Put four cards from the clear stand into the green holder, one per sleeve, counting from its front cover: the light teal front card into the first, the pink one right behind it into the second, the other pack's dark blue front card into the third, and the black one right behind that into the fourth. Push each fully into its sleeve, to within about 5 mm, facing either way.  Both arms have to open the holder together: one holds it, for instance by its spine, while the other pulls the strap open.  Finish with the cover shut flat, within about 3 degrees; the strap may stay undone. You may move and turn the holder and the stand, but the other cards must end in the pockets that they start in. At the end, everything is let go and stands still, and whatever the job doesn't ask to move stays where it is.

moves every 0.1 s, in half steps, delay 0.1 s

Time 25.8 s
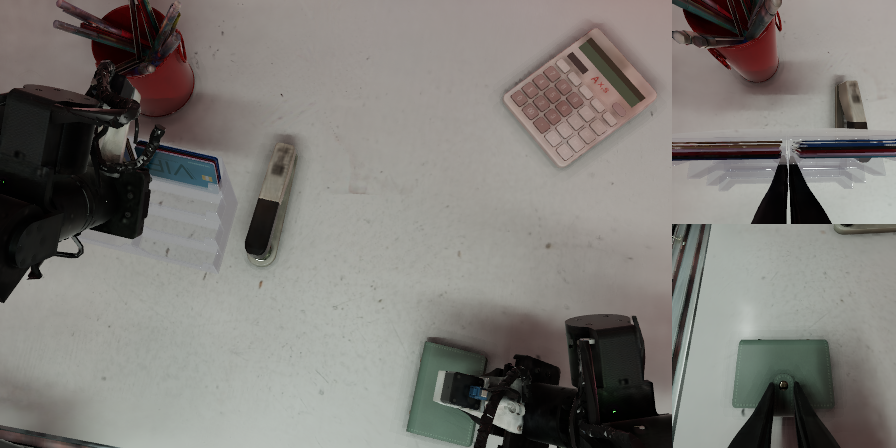C577 R532701247438577514525503597021 L443677303513590541597497476001

L474552505494492513499
L476546505492492514499
L476544503492492514499
L476544501492494514499
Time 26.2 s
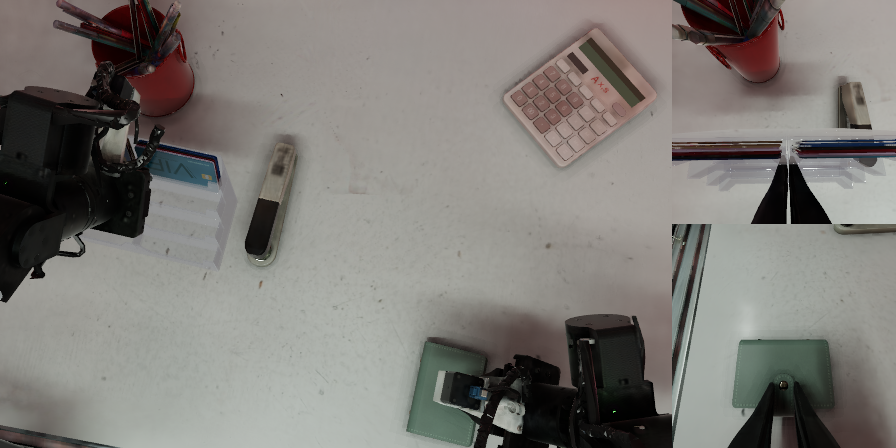C577 R532701247438577514525503597021 L443679304513590541597497476001

L476542503492494514499
L480538500494494511499
L485524499495496507499
L492508500
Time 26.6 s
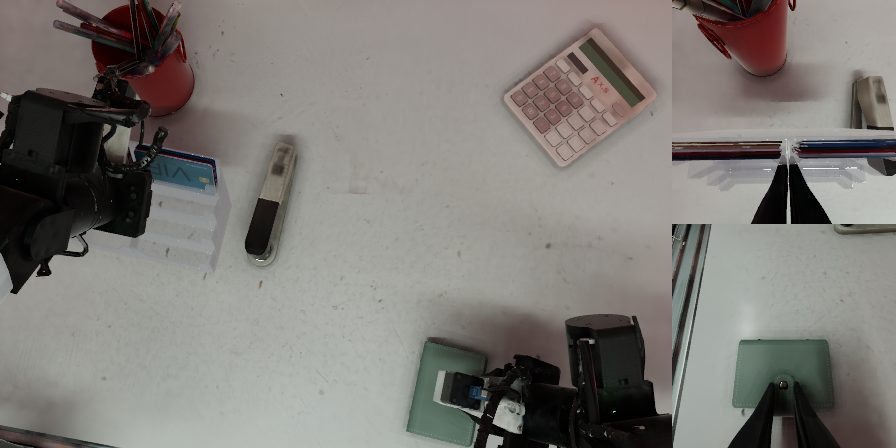C577 R532701247438577514525503597021 L440684304508592539598501479001

hold
hold
hold
hold
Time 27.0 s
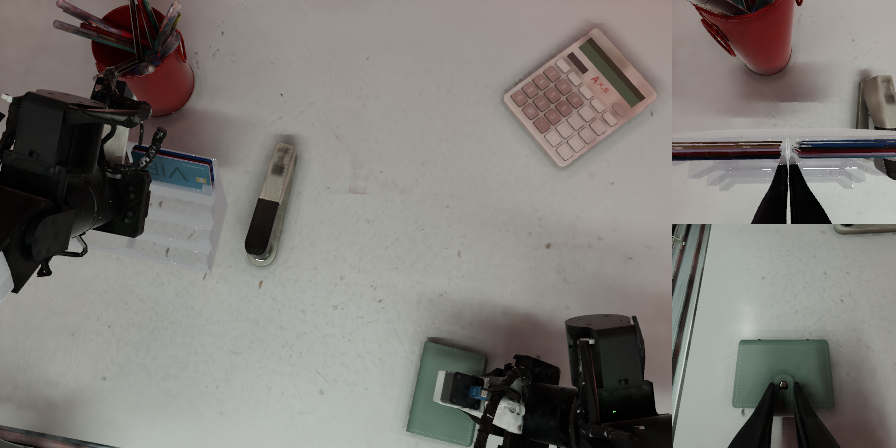C577 R532701247438577514525503597021 L439684304507592539598502480001

L502506498
L502512498
L502518498
L502522498
L502522500
L502520502
